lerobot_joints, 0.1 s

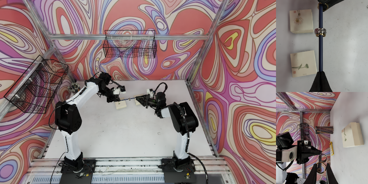R joints 15 112 49 57 -52 84, 411 -59 154, 39 92 -8, -2 -8 -100, 18. L joints -20 116 104 -63 29 58, 397 81 157, 7 -53 -85, -99 -15 2, 5. Camera -120 -60 878, 63 0 -77, -1 -100 0
{"right_j1.pos": 15.4, "right_j2.pos": 112.2, "right_j3.pos": 49.0, "right_j4.pos": 56.5, "right_j5.pos": -52.2, "right_j6.pos": 84.1, "right_grip.pos": 19, "left_j1.pos": -20.2, "left_j2.pos": 115.8, "left_j3.pos": 104.4, "left_j4.pos": -62.7, "left_j5.pos": 28.8, "left_j6.pos": 57.7, "left_grip.pos": 5}

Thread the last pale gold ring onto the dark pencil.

{"right_j1.pos": 19.2, "right_j2.pos": 113.9, "right_j3.pos": 50.9, "right_j4.pos": 57.3, "right_j5.pos": -48.1, "right_j6.pos": 84.8, "right_grip.pos": 6, "left_j1.pos": -20.2, "left_j2.pos": 115.8, "left_j3.pos": 104.4, "left_j4.pos": -62.7, "left_j5.pos": 28.8, "left_j6.pos": 57.7, "left_grip.pos": 0}
